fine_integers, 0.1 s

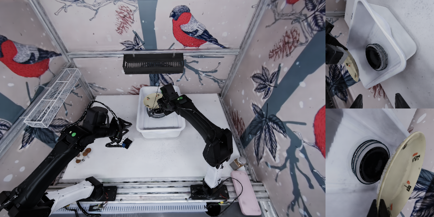R 421 -51 243, 56 35 -75, 63 41 66, 4. L 246 117 291, 51 -57 -65, -43 49 -76, 37. Camera -121 -63 877, 64 1 -77, -1 -100 -2
42107,-5053,24295,12768,23311,8753,405,24586,11731,29145,-9214,24342,-11233,3741

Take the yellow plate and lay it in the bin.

44310,-5451,23355,14517,22204,7864,0,23235,12528,28222,-9101,24855,-10974,3798
